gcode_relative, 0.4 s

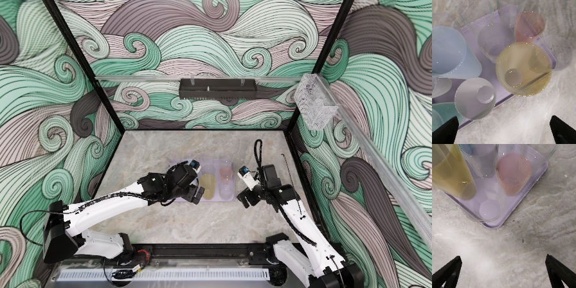R 222 -204 148, 44 35 -82, 63 -78 1, 96. L 226 34 181, 49 -30 -82, -51 -86 1, 96. Camera -130 -64 879, 65 0 -76, 0 -100 0

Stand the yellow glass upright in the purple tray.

T1 G91 G1 X0.0 Y0.0 Z0.0 A0.0 B0.0 C0.0 S96.8
T2 G91 G1 X-27.6 Y45.4 Z-15.5 A0.1 B-0.3 C0.0 S96.7
